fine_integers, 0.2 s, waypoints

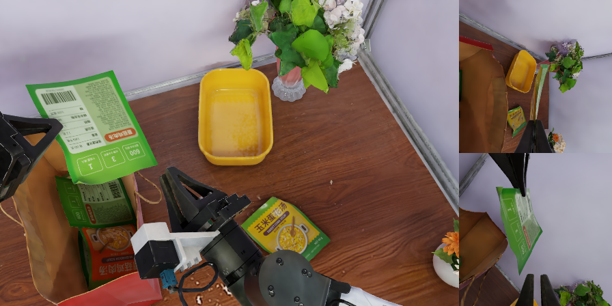R 352 13 345, 91 38 17, 16 -69 70, 10. L 432 131 401, 58 -61 -54, 4 -64 77, 3. Camera 154 -3 774, 44 -14 -89, -31 -95 -1
35186,1262,34484,15339,10426,21504,986,43154,13076,40125,21925,3673,6792,288

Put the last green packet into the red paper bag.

37807,-849,30047,17792,9767,20205,933,41719,16242,39171,23375,3549,7999,0
